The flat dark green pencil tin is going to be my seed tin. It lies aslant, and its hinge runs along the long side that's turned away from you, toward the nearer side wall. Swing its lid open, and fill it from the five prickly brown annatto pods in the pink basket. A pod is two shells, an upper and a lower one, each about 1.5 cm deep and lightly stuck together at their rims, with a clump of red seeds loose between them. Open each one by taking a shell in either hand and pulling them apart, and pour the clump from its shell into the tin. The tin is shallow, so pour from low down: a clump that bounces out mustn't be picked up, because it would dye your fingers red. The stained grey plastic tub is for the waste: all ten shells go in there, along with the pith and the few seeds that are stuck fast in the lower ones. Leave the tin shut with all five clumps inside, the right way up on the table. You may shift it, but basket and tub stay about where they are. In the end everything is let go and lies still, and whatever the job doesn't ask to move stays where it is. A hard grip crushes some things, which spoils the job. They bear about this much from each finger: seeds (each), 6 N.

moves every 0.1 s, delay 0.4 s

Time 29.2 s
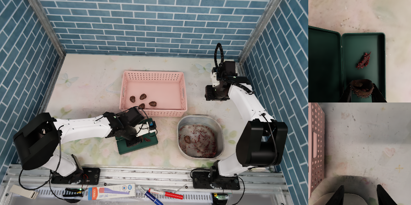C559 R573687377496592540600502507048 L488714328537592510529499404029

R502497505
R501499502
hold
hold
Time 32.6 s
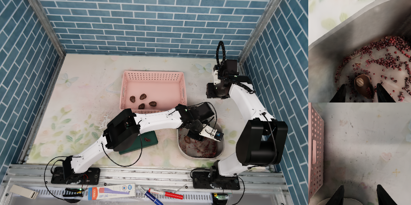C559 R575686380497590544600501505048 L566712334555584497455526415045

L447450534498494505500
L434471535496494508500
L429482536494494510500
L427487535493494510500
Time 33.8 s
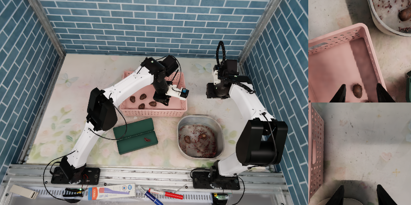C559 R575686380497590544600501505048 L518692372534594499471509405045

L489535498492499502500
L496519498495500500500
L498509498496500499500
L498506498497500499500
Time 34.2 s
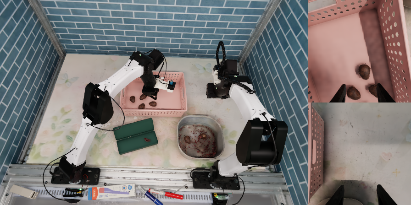C559 R575686380497590544600501505048 L505699381529596496478503403045

L498506497496500499500
L498506496496500499500
L498506496496499500500
L497506496496499500500
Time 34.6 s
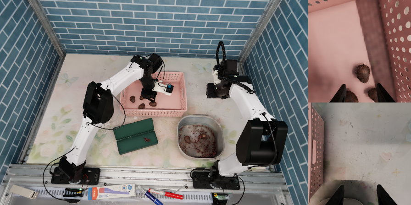C559 R575686380497590544600501505048 L504705381528596494477500403045

L498505496497499500500
L498503496
L499501498
L501498500
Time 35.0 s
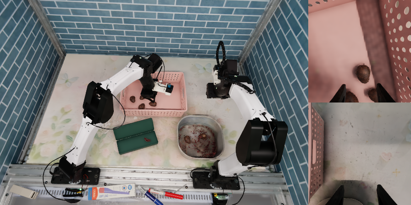C559 R575686380497590544600501505048 L504705381528596493477500403045

L501497501
L500498501
L501498501
L501498501
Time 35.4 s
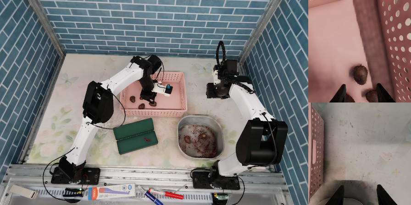C559 R575686380497590544600501505048 L503707380528595491478497403045

L501498501
L501498501
L501498501
L500498501
L501498501
L500498501
L500498501
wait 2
L501503502501501500500
L503506504502502499500
L502516504
L502526504
L499531500500502500500
L498529499499502501500
L499520500
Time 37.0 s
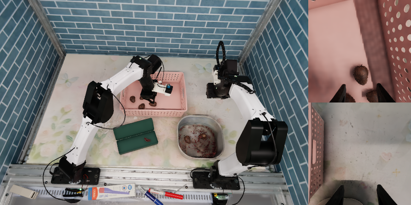C559 R575686380497590544600501505048 L504706380529595491478498402045

L499515500
L498513498
L497511498
L498509498
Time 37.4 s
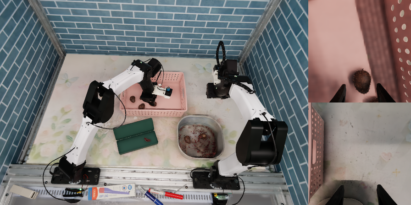C559 R575686380497590544600501505048 L504712380529595491478498403045

L498508498
L497508498
L498508498
L498505499
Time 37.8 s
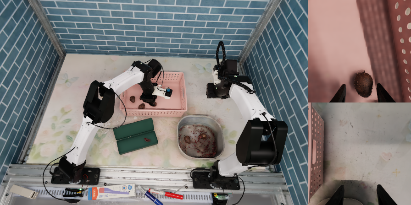C559 R575686380497590544600501505048 L504714381529595492478498403045

L499502500
hold
hold
hold
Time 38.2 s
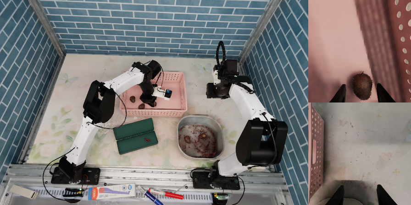C559 R575686380497590544600501505048 L504715380528595491477498403045

hold
hold
R496498502504499501500 L500500500499500500476
R491496505507497501500 L500500500499500500476
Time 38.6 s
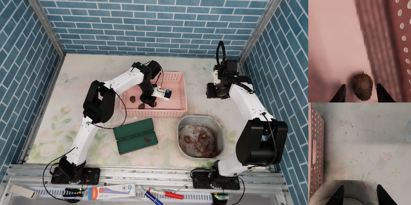C559 R575686380497590544600501505048 L504716380528595491476498403045

R480494504513492503500 L500500499499500500488
R470493501518488504500 L499499498499500501494
R458491496522483506500 L499494497497496501494
R451488497526480507500 L498488496496492502494
R448486498528479507500 L497478496492479503504
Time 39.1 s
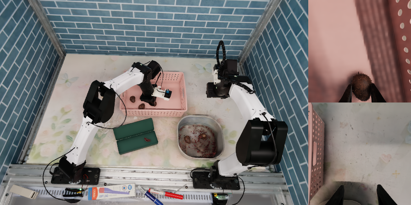C559 R575685381496589546600501505048 L503716380529595491476498403028

R447486498529478507500 L498469497489467503500
R447483499530478508500 L499464499486452503500
R448481499531477509500 L499463498483441503500
R448478498532477509500 L498463497481434503500
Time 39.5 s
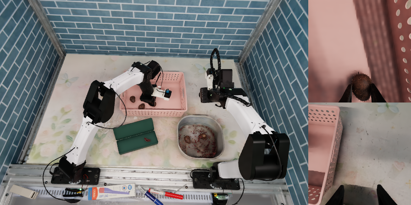C559 R564686377486580558598504519048 L503715379528596489480495402028

R447476497533477510500 L499460498480431502500
R446473495534477510500 L499456498481429501500
R447471493534477511500 L499452498482428501500
R448472492534477511500 L495451495482427500500
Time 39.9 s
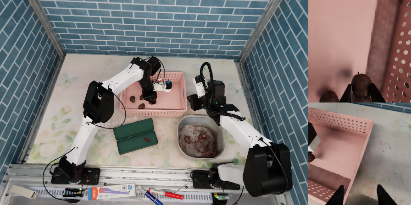C559 R550687375468564569592504539048 L503709379527595489522482404028

R450475490533478511500 L494448494483427500500
R452475487532478511500 L491448491483427499500
R453472485533479512500 L489453487481427500500
R455474485531480512500 L487460485479428500500
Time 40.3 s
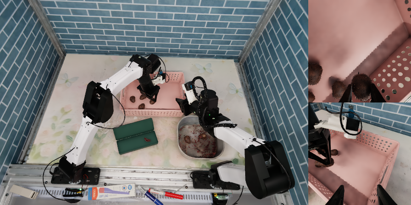C559 R535685372448543574581499558048 L502704377528595488577470444028

R457479484528482511500 L487463486479428500500
R463482484522486509500 L487466486481436500500
R468483485518489507500 L488466488484443499500
R477480488515492506500 L490470490489459499500
